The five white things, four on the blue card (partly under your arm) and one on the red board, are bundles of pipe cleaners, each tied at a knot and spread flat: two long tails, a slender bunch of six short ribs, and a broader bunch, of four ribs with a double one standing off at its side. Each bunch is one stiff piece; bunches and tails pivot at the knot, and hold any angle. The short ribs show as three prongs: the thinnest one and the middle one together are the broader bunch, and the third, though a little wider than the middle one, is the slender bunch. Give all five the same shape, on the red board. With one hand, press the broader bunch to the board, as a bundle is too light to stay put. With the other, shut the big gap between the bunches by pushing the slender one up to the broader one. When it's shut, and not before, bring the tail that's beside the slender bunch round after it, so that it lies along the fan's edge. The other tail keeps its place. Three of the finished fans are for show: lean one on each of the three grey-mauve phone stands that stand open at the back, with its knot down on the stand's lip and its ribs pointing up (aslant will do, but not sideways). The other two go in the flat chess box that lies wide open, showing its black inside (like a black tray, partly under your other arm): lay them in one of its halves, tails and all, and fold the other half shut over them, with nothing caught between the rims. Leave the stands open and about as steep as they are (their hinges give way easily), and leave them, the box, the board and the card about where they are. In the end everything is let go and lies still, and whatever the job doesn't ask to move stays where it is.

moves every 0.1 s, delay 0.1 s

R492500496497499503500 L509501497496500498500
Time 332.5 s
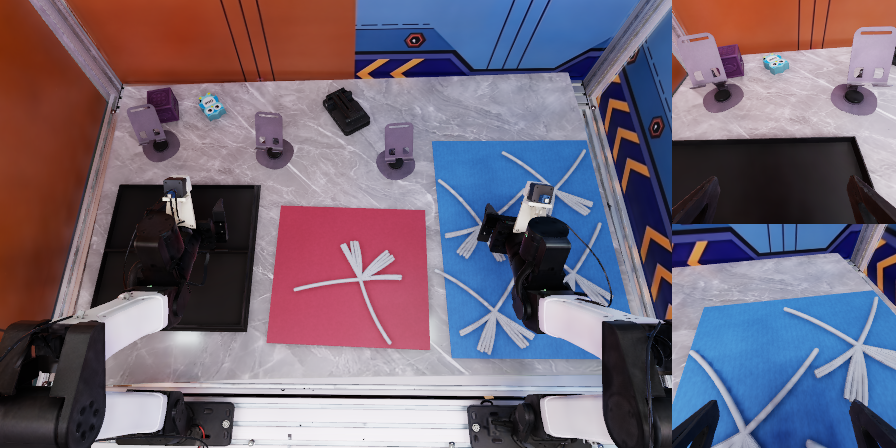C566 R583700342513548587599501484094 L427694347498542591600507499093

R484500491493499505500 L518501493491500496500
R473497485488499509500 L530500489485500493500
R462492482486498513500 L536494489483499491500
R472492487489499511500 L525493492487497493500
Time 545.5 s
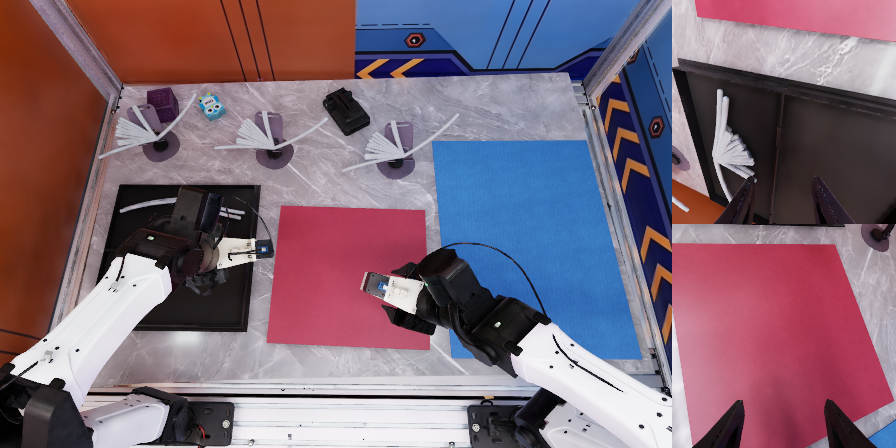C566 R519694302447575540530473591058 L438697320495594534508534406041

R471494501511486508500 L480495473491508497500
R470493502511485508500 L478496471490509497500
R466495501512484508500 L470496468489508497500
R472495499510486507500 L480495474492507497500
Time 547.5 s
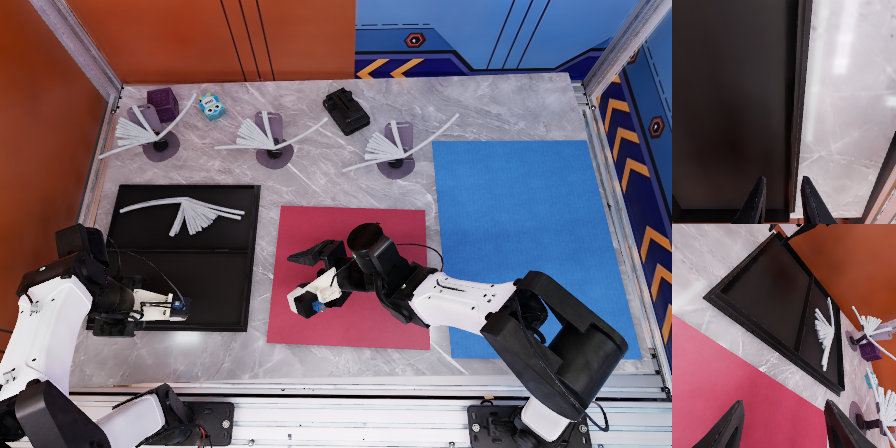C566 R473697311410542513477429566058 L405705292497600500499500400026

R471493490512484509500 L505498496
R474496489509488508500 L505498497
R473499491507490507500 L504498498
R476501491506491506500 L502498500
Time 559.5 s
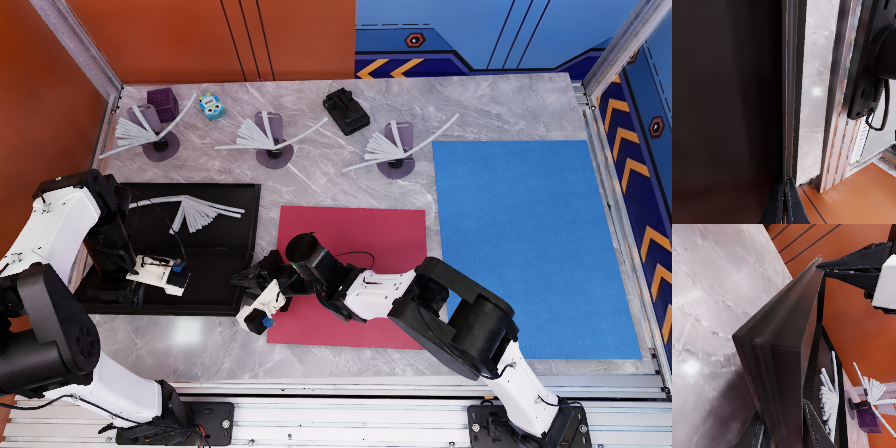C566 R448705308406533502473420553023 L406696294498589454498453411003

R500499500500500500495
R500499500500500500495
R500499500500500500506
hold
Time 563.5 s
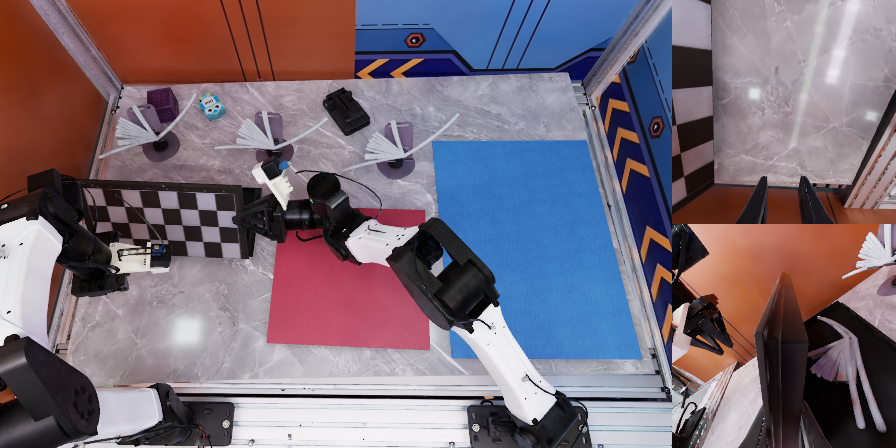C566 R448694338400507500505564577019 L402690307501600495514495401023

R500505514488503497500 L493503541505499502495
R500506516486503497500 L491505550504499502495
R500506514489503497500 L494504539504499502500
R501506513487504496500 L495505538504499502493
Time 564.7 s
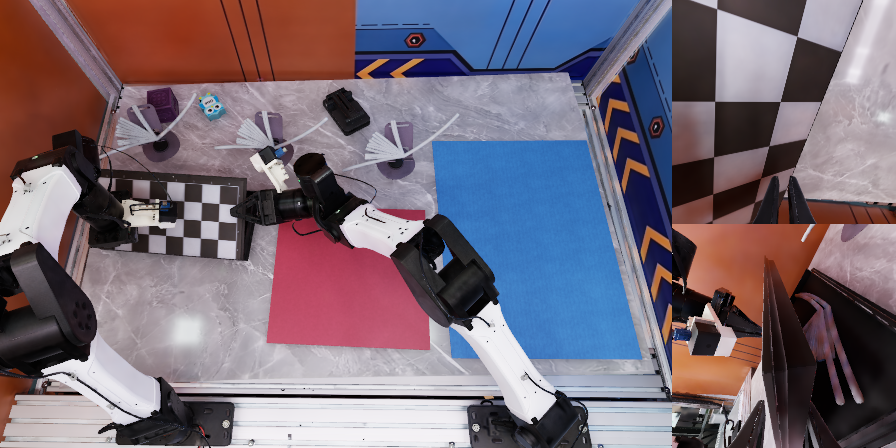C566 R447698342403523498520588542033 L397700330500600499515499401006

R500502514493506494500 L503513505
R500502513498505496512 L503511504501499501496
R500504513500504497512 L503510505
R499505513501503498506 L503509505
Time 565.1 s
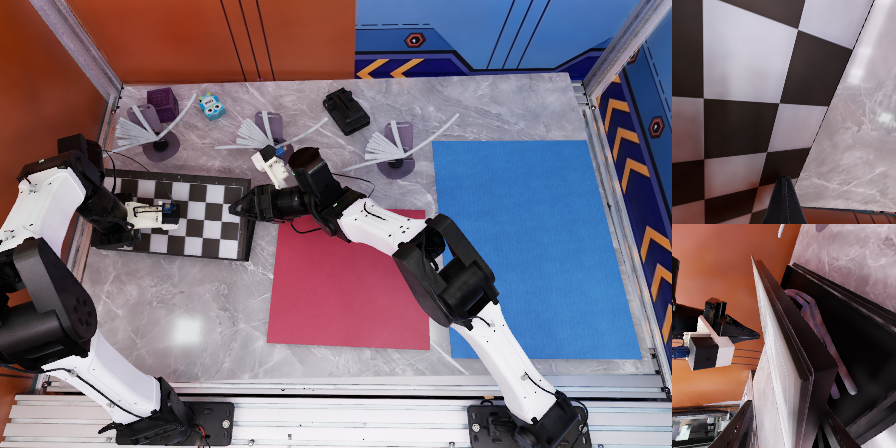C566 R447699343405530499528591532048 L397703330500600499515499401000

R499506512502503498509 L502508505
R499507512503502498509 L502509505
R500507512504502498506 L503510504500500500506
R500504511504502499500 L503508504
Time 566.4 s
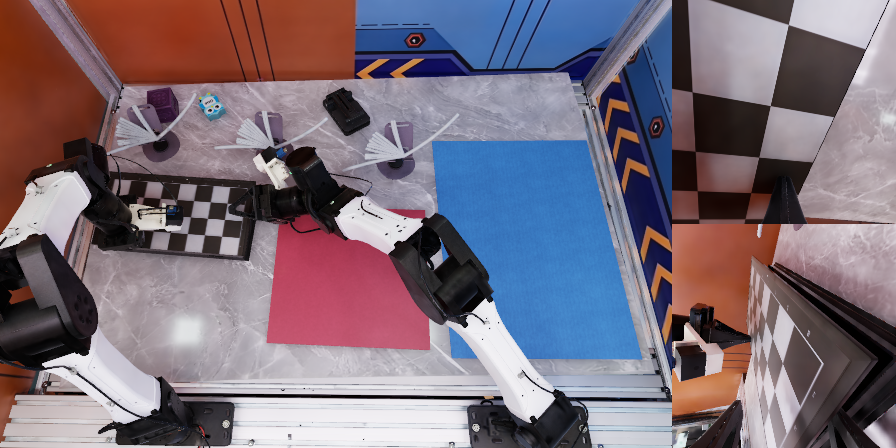C566 R447704345406535500533590529060 L397706331499600500515500401000

R499492505503501502500 L502503500
R499492504503501502500 L502503500
R500493502 L502503500
R499493501 L502503499
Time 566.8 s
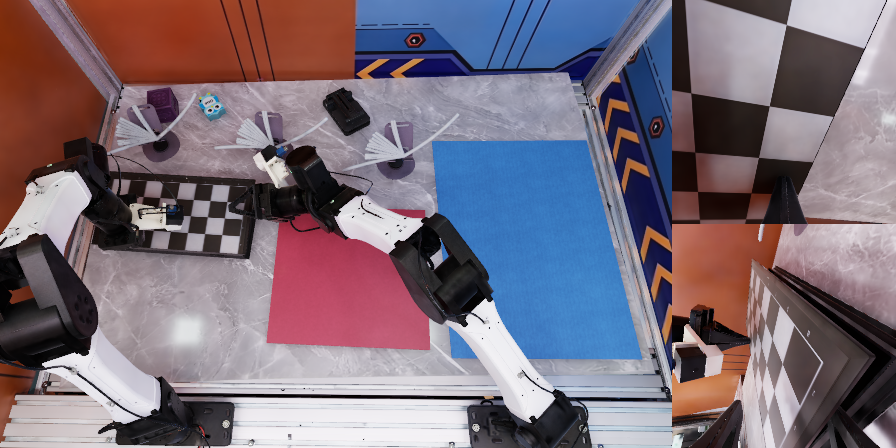C566 R446704346406535502533589531060 L397706331499600500516501401000

R500493501 L502503499
R500494501 L502503499
R499494500 L502503499
R500494500 L502503499
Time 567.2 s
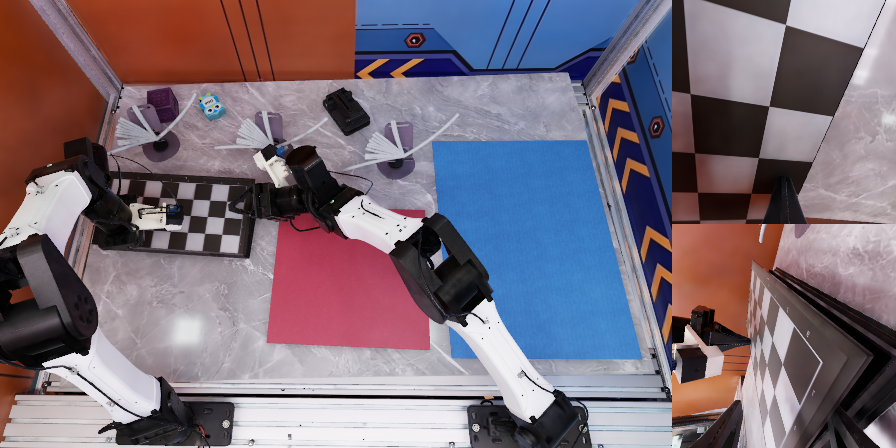C566 R446704346406534502533589531060 L397706332499600500516501401000

R500495499 L502503499
R500496499 L502503499
R500497498 L502503499
R500498498 L502503499
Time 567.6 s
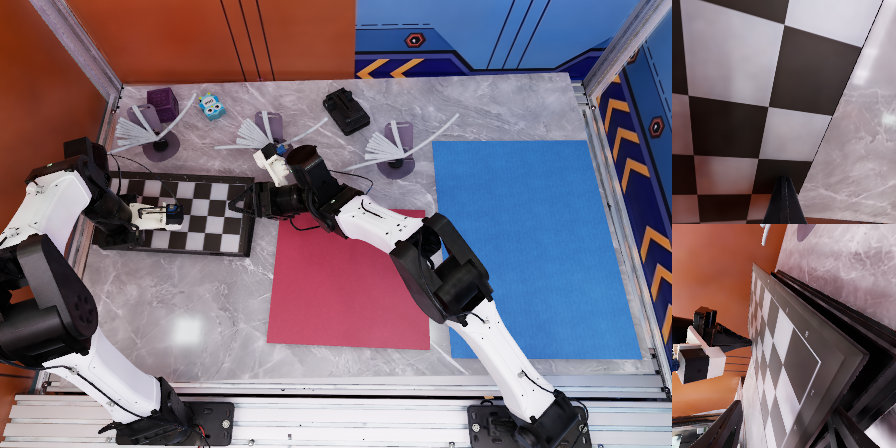C566 R446703347406533503532589532060 L397706332499600501516501401000

R500498498 L502503499
R500498498 L502503499
R500498498 L502503499
R503498499 L502503499499500500490
R506497500 L502503499
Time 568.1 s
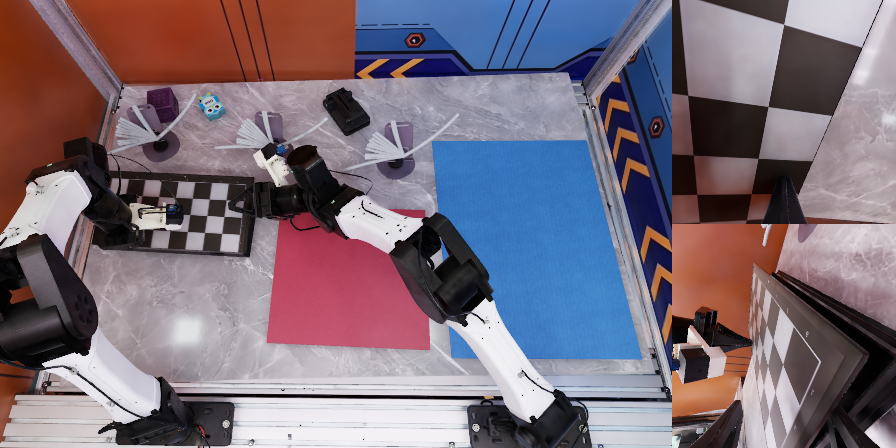C566 R446703347406533503532589532060 L397706332499600501516501401000

R509497501 L502503499
R511496501 L502503498
R511495500 L501503498
R510493499 L500503497
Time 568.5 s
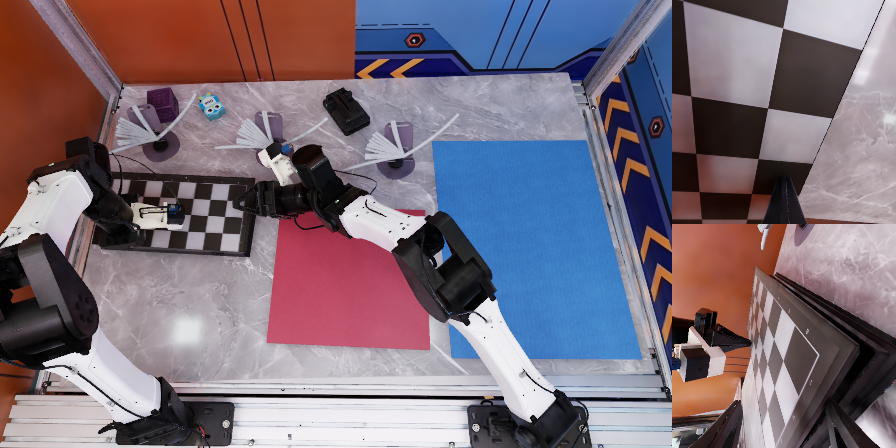C566 R449703348406533504532589532060 L397707332499600501515501401000

R515493497498498499500 L500501497
R519490496498497499500 L500501497
R524485489498498498500 L500500497
R527488482497498497500 L500501497
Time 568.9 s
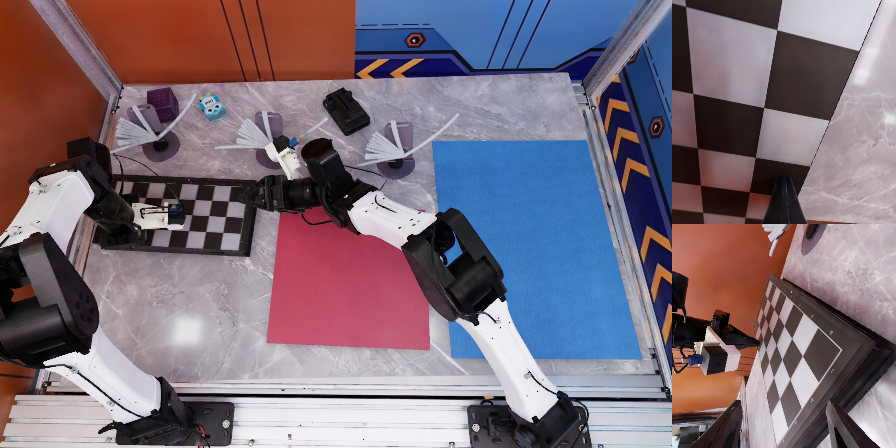C566 R453697349405530505530589535060 L398707332499600501515501401000

R528497469494498495500 L499496498500500500500
R527502464493498495500 L499491499502500501500
R522508466492498494500 L499489500
R518508471493498494500 L498480501505500502500
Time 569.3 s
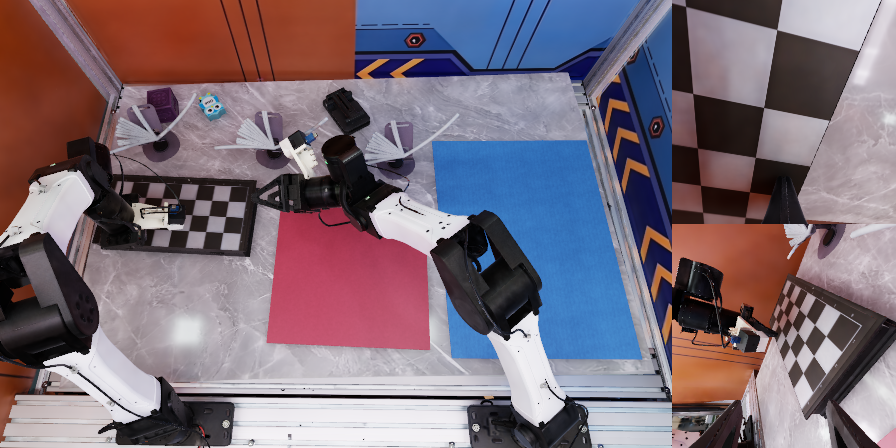C566 R462688343404529505528589537060 L398707332499600501515501401000

R515509475493499495500 L498472503508500503500
R511516480492499494500 L498468497507500503500
R507521486492499494500 L498464492507500503500
R504524491492499494500 L497464485506500502500
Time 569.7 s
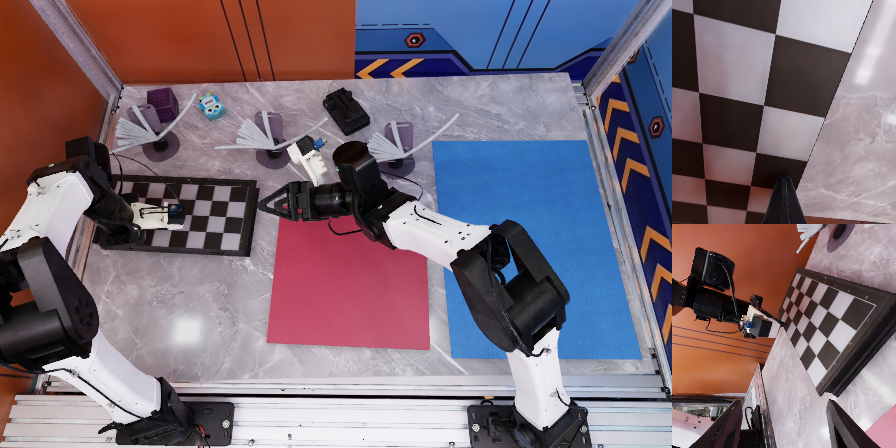C566 R465683337404528505527588538060 L398705332498600503515503401000

R503527491491499493500 L497467481504500502500
R503527491491499493500 L497471480503500501500
R503527491491499493500 L496473483503500501500
R504526492491499493500 L495476485503500501500
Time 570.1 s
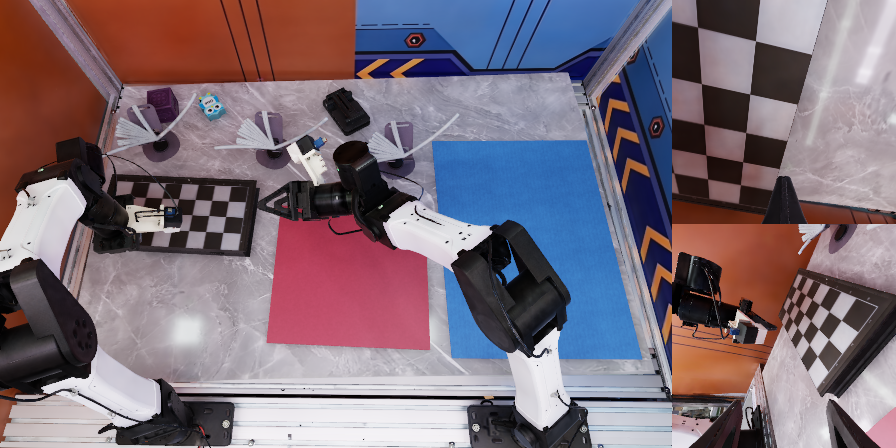C566 R465683337404528505527588538060 L399699328498600505515505401000

R504524493492499494500 L494478487503500501540
R503520495493499495500 L495478488503500501540
R502516497495500497500 L495478489503500501526
R501512498497500498500 L496478489504500501500
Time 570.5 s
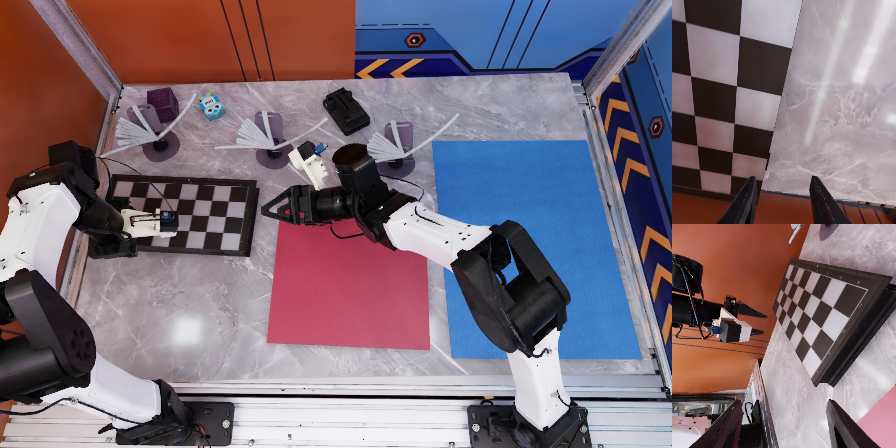C566 R466686336405532503531589534060 L399697325498600504515504401039

R500510500 L496478489504500501500
R500507500 L496480491504500501500
R499504501 L496482494503500502500
L496484495503500502500
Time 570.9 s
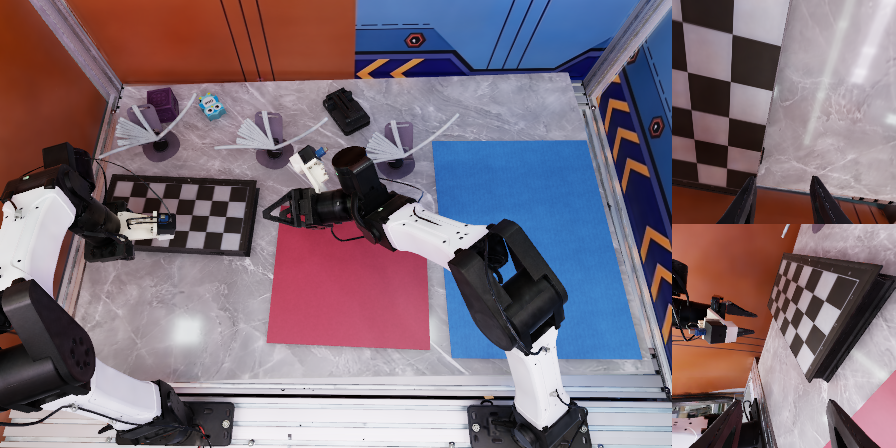C566 R467689335406533502532589532060 L399695323498600504515504401039

R499498501 L496485496503500502500
R500498501 L495485496504500502500
R499498501 L495485496504500502500
R499498501 L495486497503500502500
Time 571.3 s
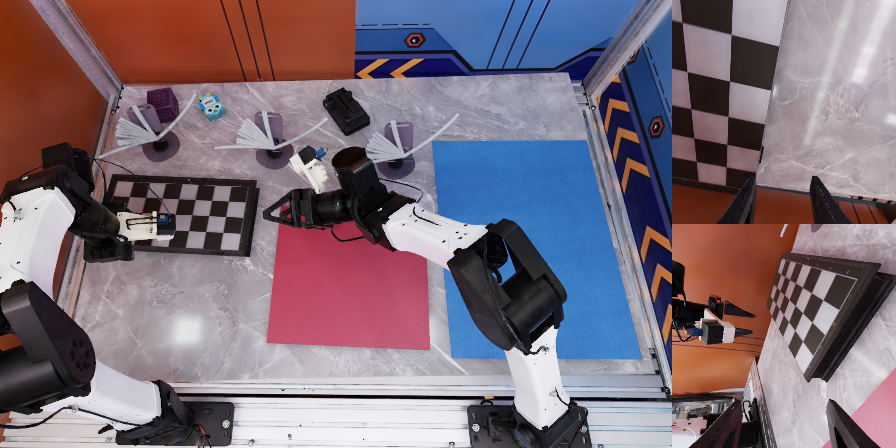C566 R467689335406533502532589532060 L399694322498600505515505401039

R499498501 L497491498
R500498501 L498497499
R500498501 L498499501
R499498501 L498499502
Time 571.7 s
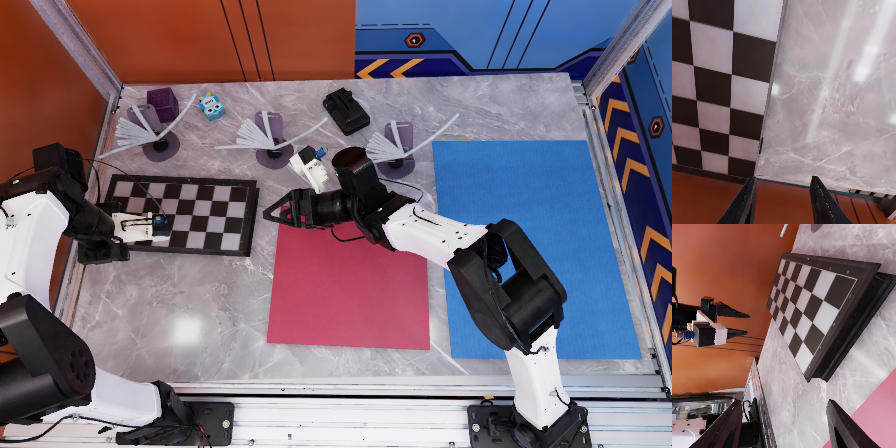C566 R467689335406533502532589532060 L398691321497600506515507401039

L498499502
L498499502
L498499502
L498499502
L498499502
L498499502
L499499502
hold
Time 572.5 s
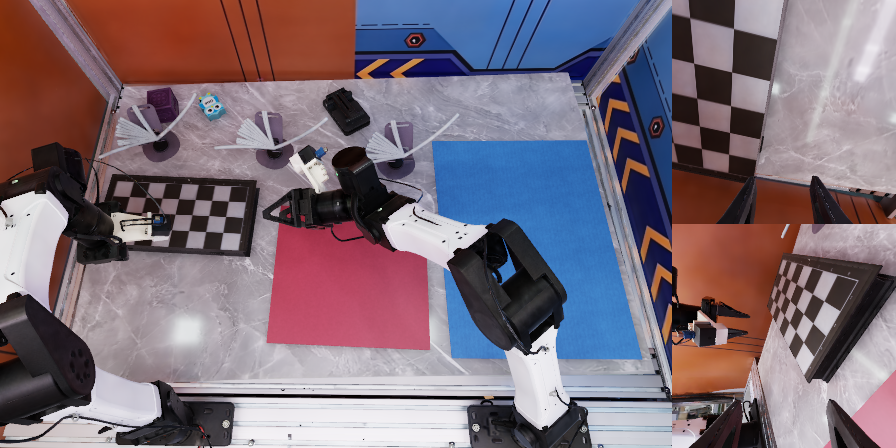C566 R467689335406533502532589532060 L398691321497600507515507401039

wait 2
R510498503502503497500
R519496505504505494500
R532494507507508490500
R544488509509511487500
R544481510511511488500
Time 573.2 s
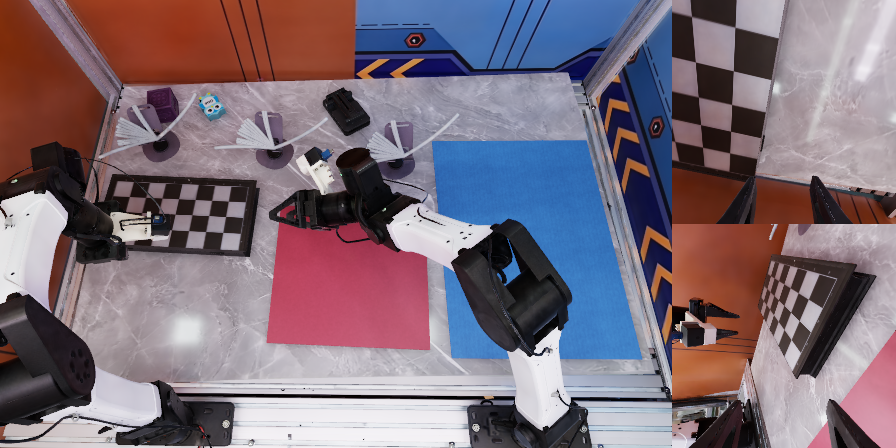C566 R471691336408539506539587531060 L398691322496600507515507401039

R544479511513511487494
R545485509512511485494
R544492505510510485500
R547493506509511484488
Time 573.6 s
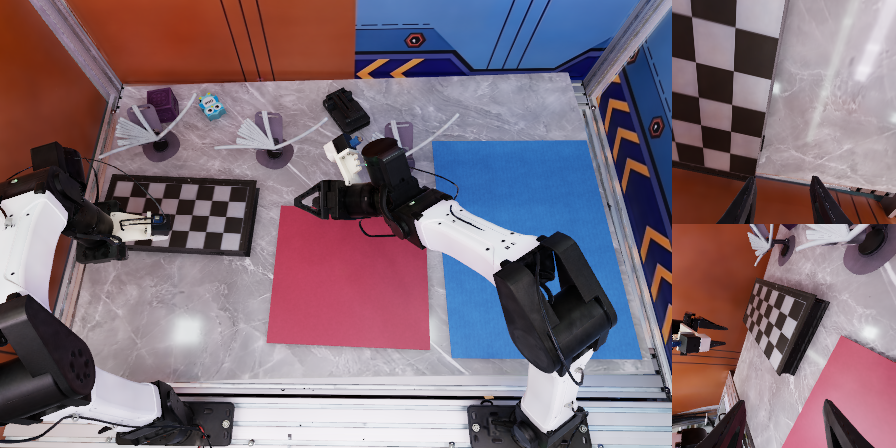C566 R484685341414546521551579534055 L398691322496600507515507401039

R549492507510511483488
R546492506510510484493
R548491508510510484488
R549492509510511483488
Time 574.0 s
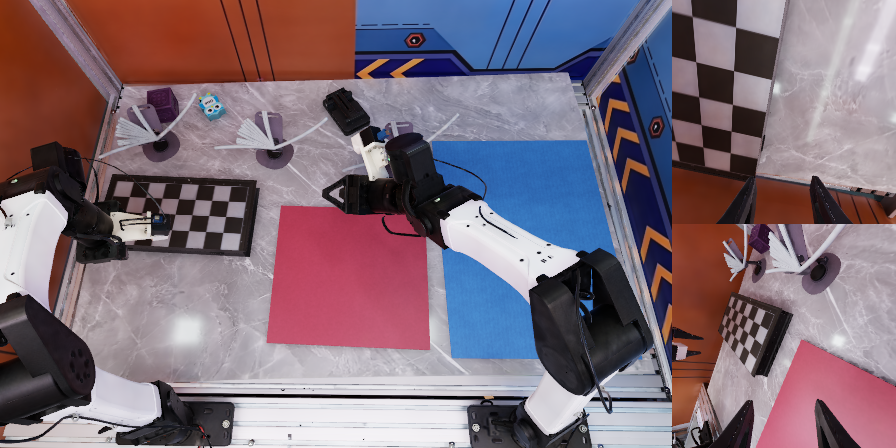C566 R498682345425556536566567534038 L397691322496600507515507401039

R545494509509510484494
R545494511510511483488
R546494513510511482488
R542495512509510484493
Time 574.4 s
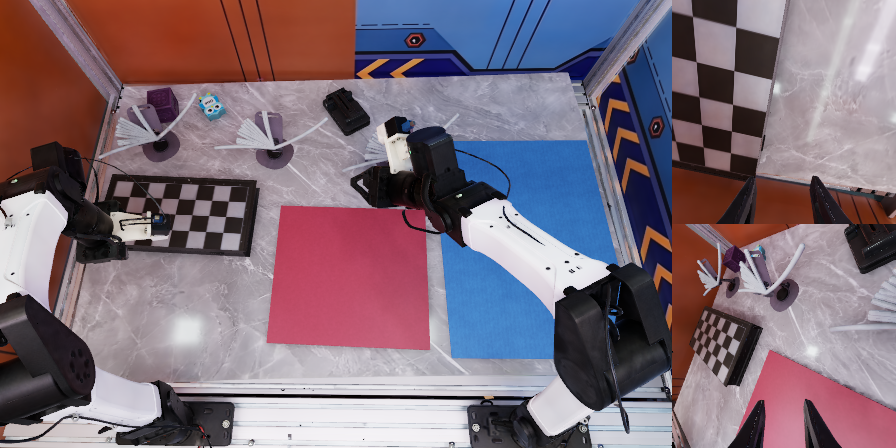C566 R508681349436561547576556532024 L397691322496600507515507401039

R543493516509511483488
R543492519510512483489
R539490518510511484494
R538485524512511484490
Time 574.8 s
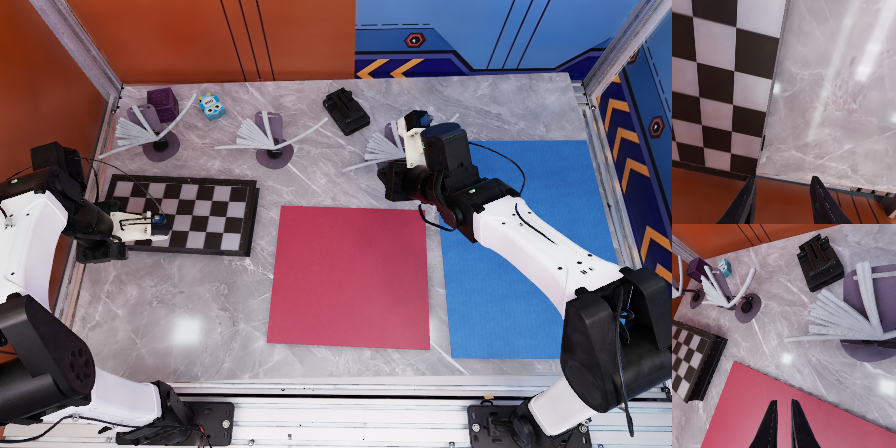C566 R519683355451566557587543526010 L397691322496600507515507401039

R538483529513511484491
R534483529512510485500
R535488532511511484500
R535495534510512483500
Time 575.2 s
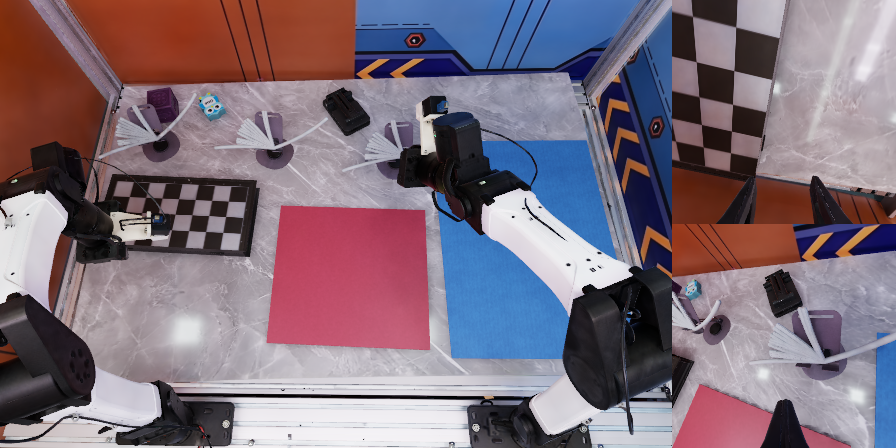C566 R529679363465565568593529520000 L397691322496600507515507401039

R534498532509511484500
R533497530509511485500
R529493527509509487500
R524490525509508489500
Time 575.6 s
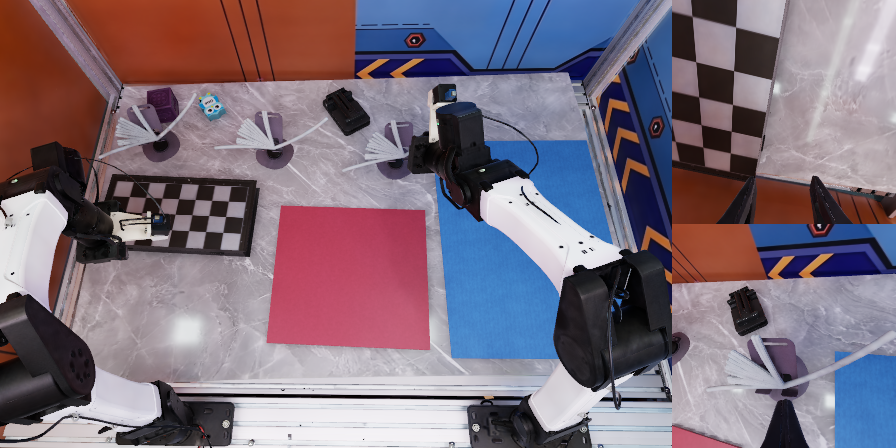C566 R538681371481564574598515512000 L397691322496600507515507401039

R520490521508507490500
R518491517507506492500
R515492513506505493500
R513495511505504494500
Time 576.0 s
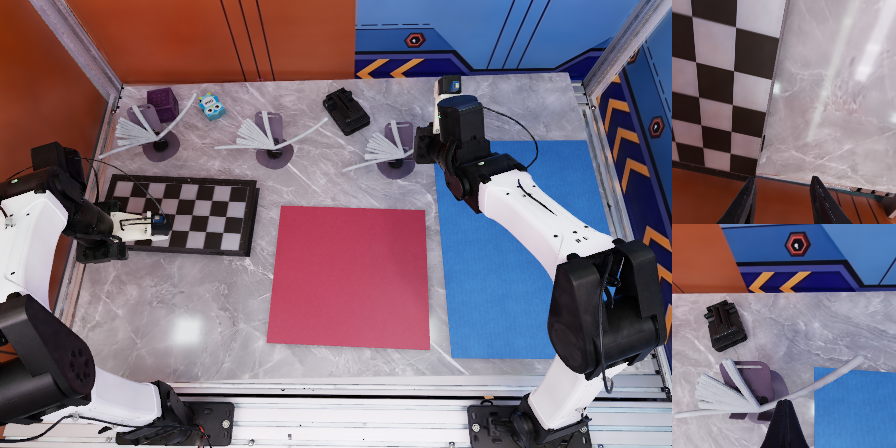C566 R542681377489561579599508507000 L397691322496600507515507401039

R511497509504503495500
R509499509504503495500
R509500508504503495500
R509501507504503496500
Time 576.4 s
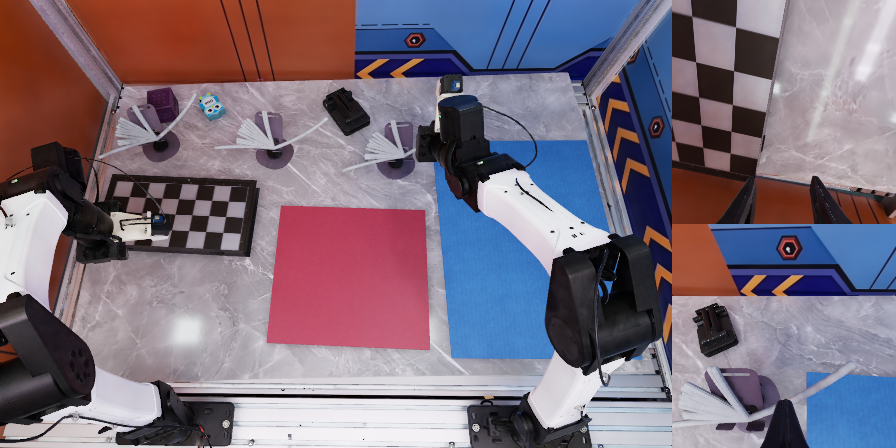C566 R544682379493560580600505506000 L397691322496600507515507401039

R508499506503503496500
R508499503502502497500
R507499502502502497500
R507498501502502497500
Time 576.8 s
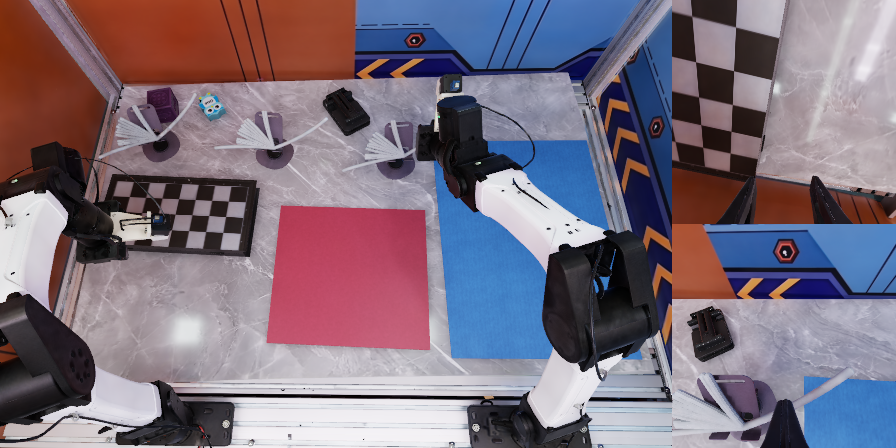C566 R544682380494558581600504505000 L397691322496600507515507401039

R506499501501502497500
R506500500500502497500
R505500499
R504501499
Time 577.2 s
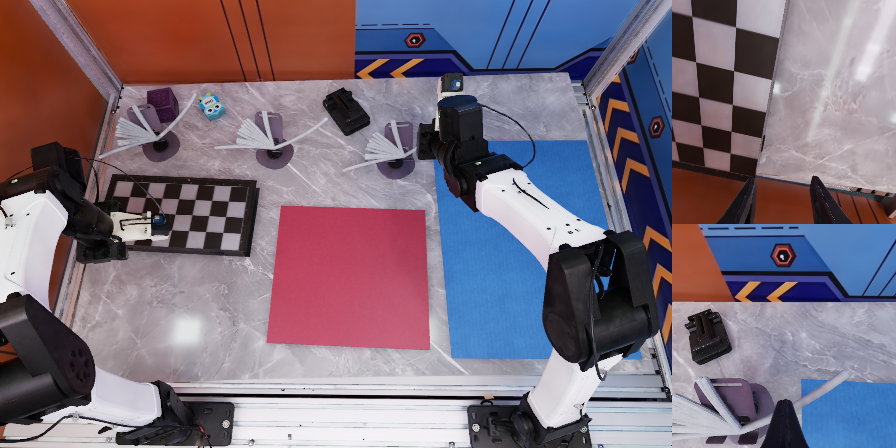C566 R545682381496557582600502504000 L397691322496600507515507401039

R503501499
R502501499
hold
hold
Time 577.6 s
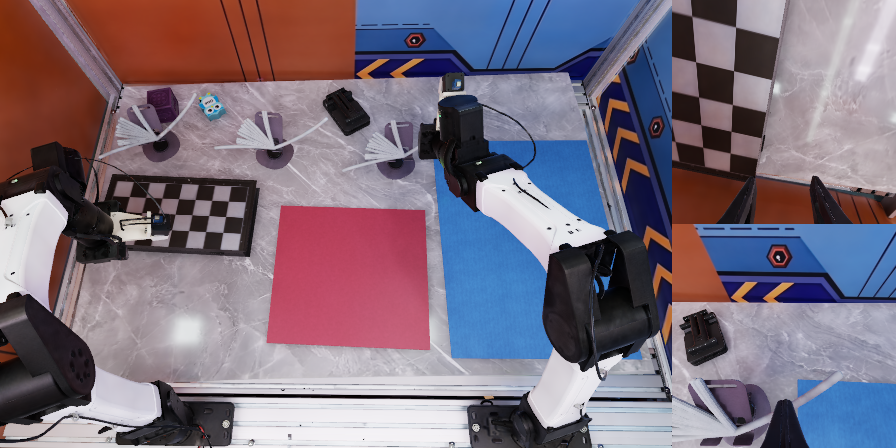C566 R546682381497557582600501503000 L397691322496600507515507401039

hold
hold
R499504502
R499508506
R499512510
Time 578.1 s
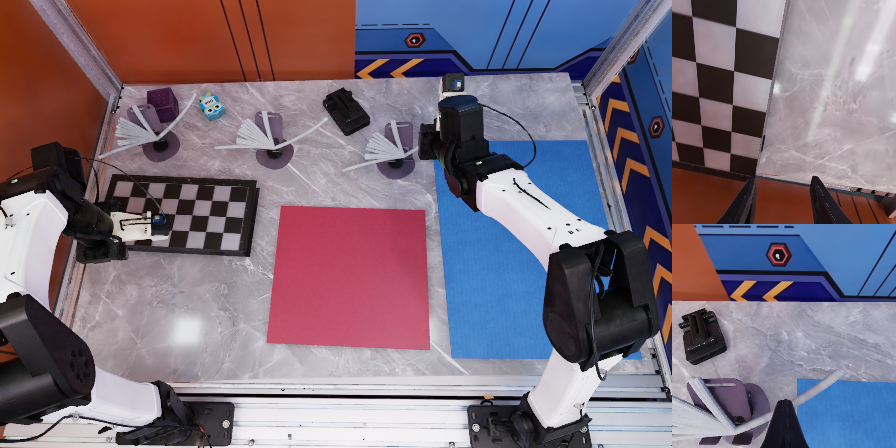C566 R546682381497558582600501503000 L397691322496600507515507401039

R499513513
R498508516
R496502519504499502500
R495499518506499502500
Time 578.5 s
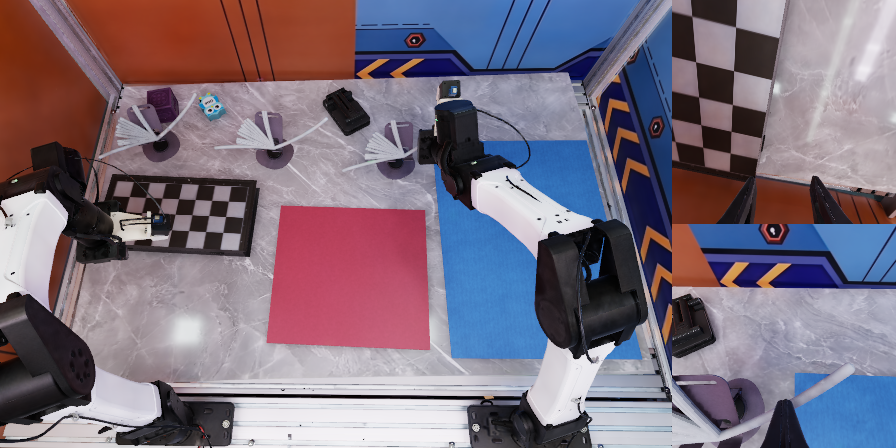C566 R547690382499561579600499502000 L397691322496600507515507401039

R495501515506499502500
R495502508505498502500
R496502504504498502500
R497503501503499502500
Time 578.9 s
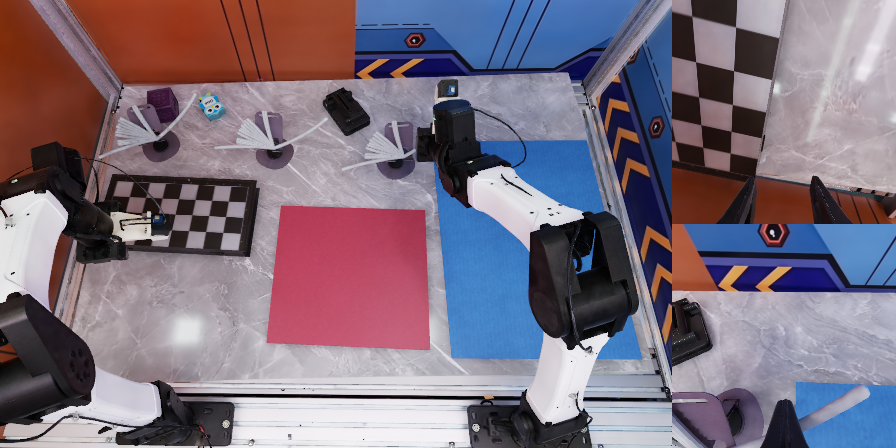C566 R547691385499559581600500502000 L397691322496600507515507401039

R497506498
R497505498
R497505498
R497504498
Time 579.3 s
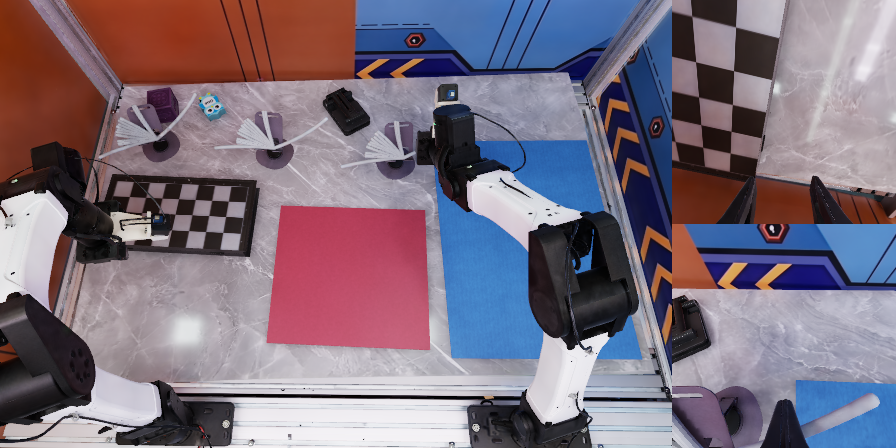C566 R547693384499559581600500502000 L397691322496600507515507401039

R496503498
R496503498
R496502498502499502500
R496500499502499502500
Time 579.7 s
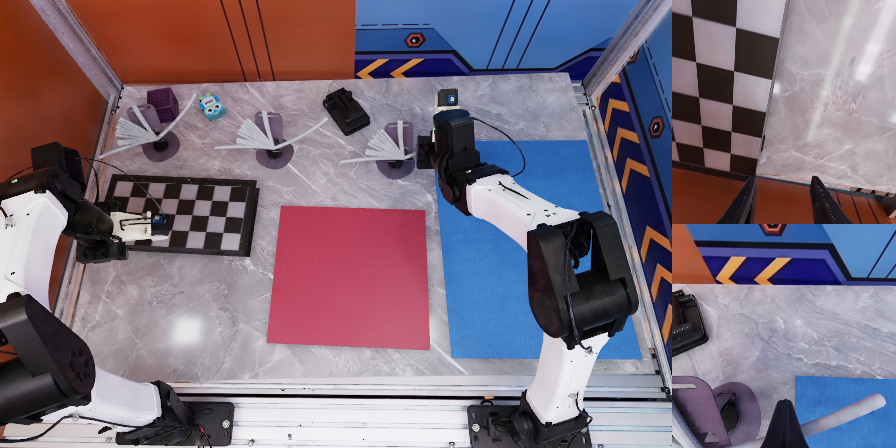C566 R547695383499559581600500502000 L397691322496600507515507401039

R496499500
R496497501502499502500
R496497501502499502500
R496497501
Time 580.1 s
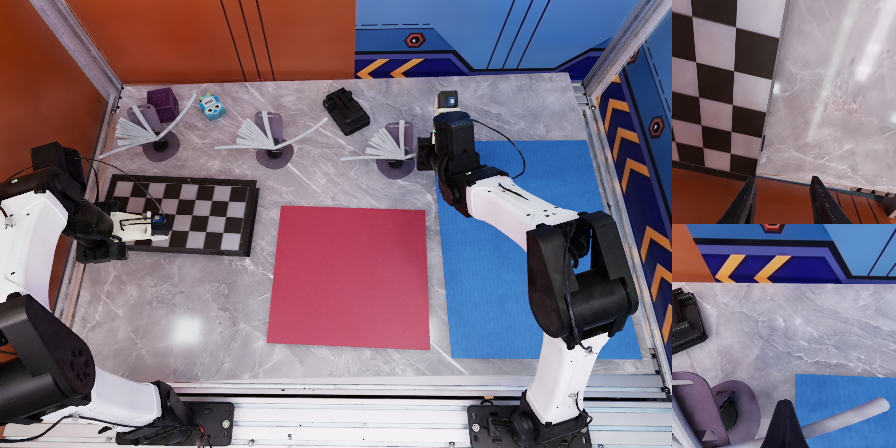C566 R547696383499559581600500502000 L397691322496600507515507401039

R496497501
R496498501
R497498500
R498499500
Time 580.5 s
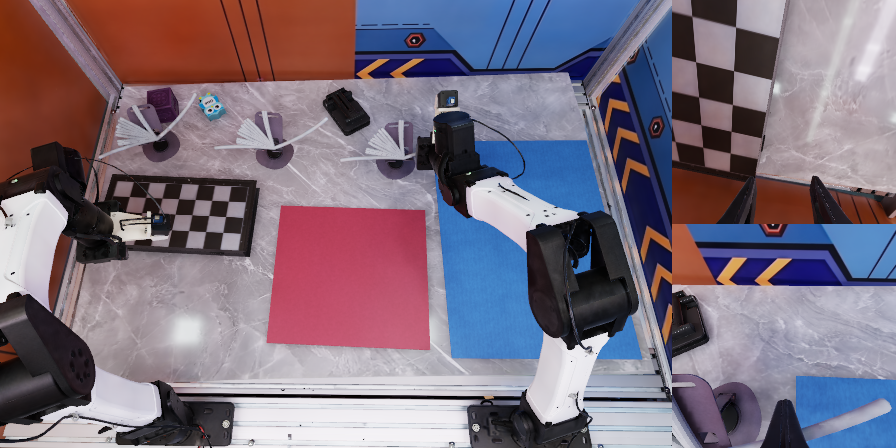C566 R547695383498558581600500502000 L397691322496600507515507401039

hold
hold
hold
hold
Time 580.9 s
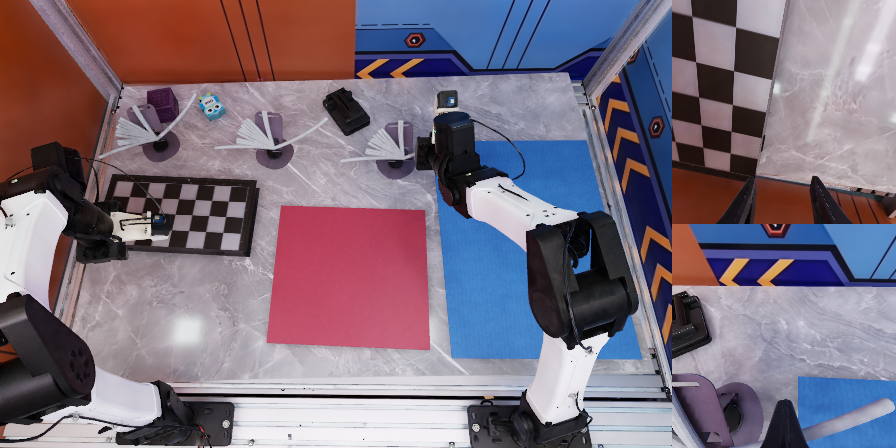C566 R547695383497558582600501503000 L397691322496600507515507401039

hold
R500497501
R500495502
R499492504
R499490505
R499487506
R499486507
R499486506
R499487506
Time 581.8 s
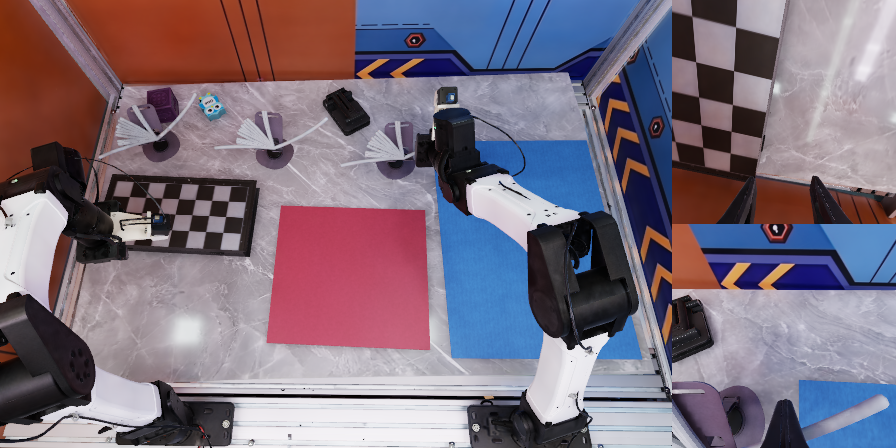C566 R546694384497558582600501503000 L397691322496600507515507401039

R499484502
R499480498
R501475490
R502467485
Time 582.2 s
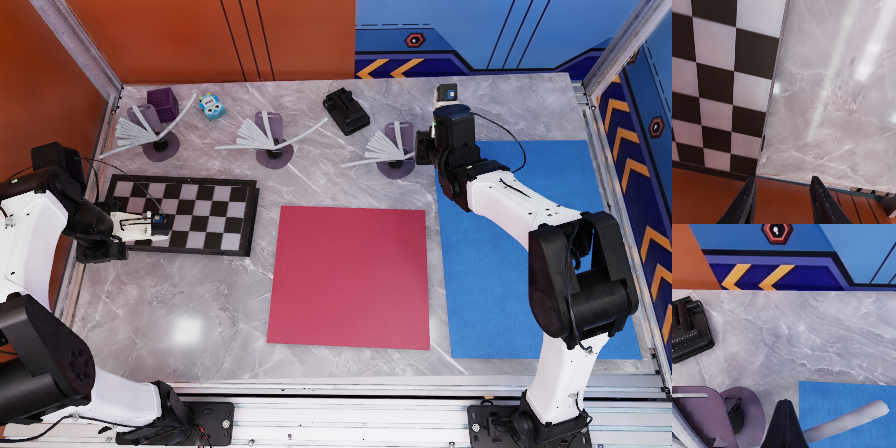C566 R546693384497559581600501503000 L397691322496600507515507401039

R506461476
R508464469
R510474465
R509482467
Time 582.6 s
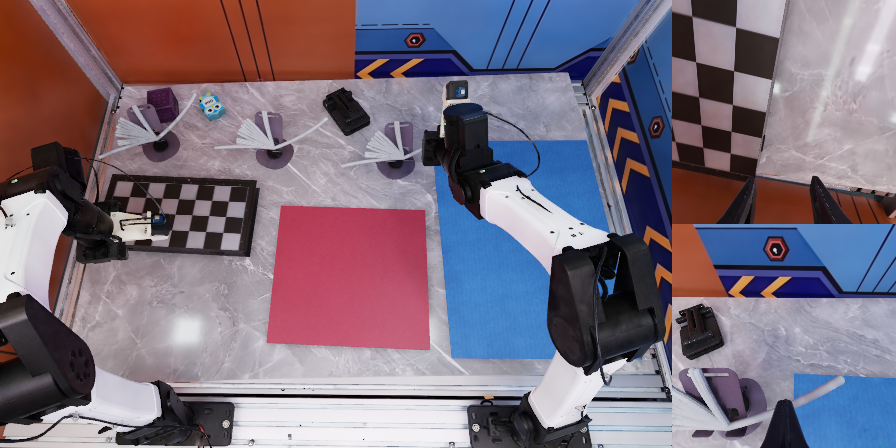C566 R548682376496557582600501503000 L397691322496600507515507401039

R508487471
R507489476
R506489480
R504491486
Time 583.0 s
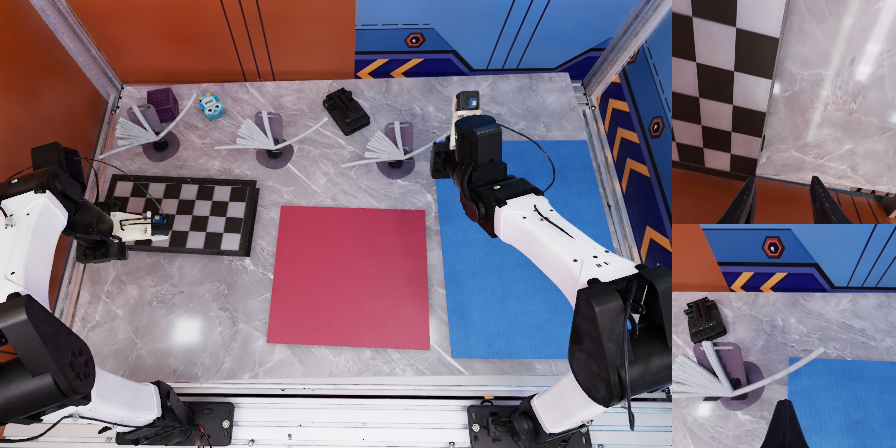C566 R550679369497557582600501503000 L397691322496600507515507401039

R504492488500501499540
R504492489500501499540
R504493488499501499526
R504490488
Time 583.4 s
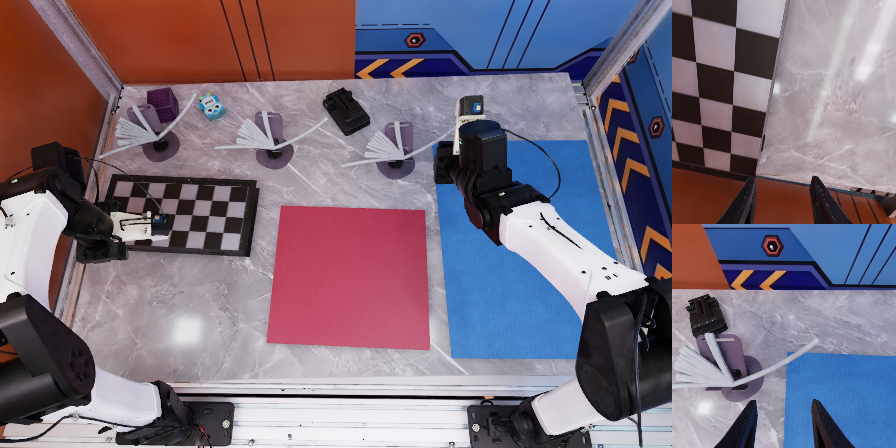C566 R551679366497558582600501503039 L397691322496600507515507401039

R504490488
R504491488
R503494491
R502495494
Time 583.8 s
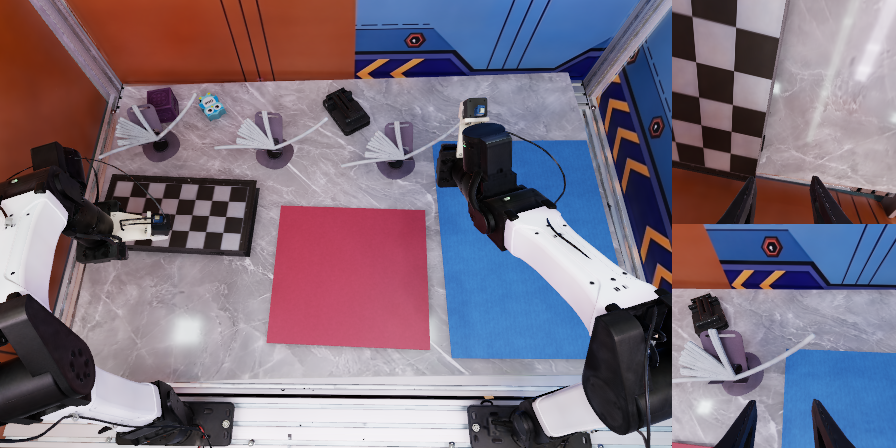C566 R552677364496557582600501503039 L397691322496600507515507401039

R502496495
R502496495
R502496495
R502496496
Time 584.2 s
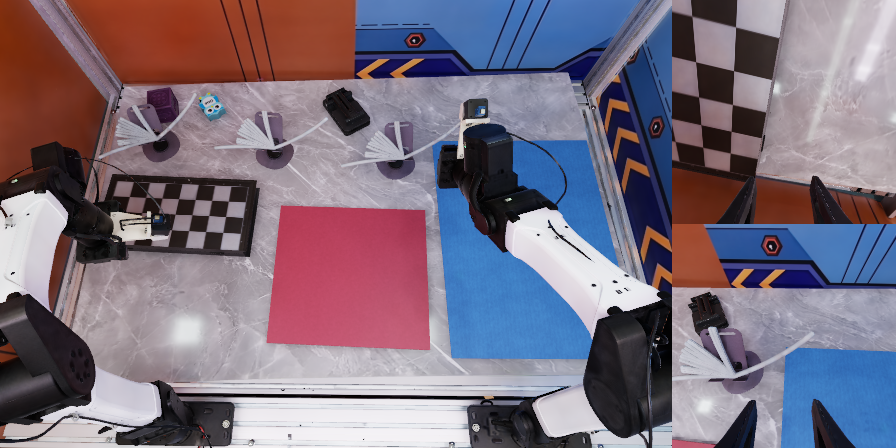C566 R552677363497558581600501503039 L397691322496600507515507401039

R501497498
hold
hold
hold
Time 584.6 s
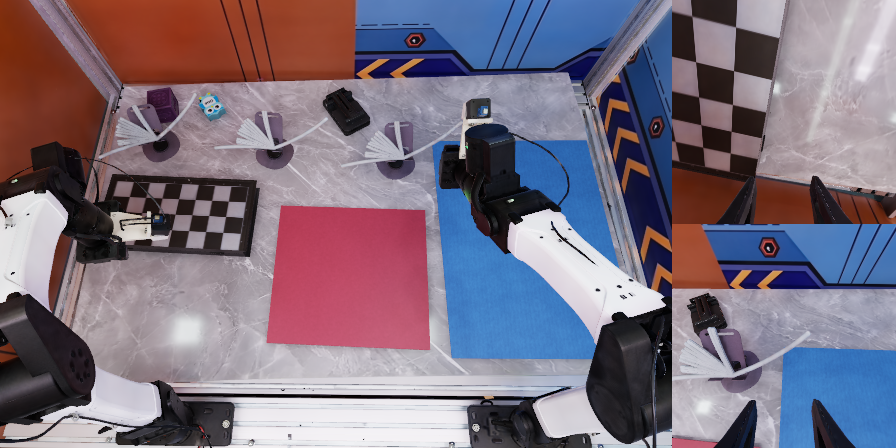C566 R553676362498558582600501502039 L397691322496600507515507401039

hold
hold
hold
hold
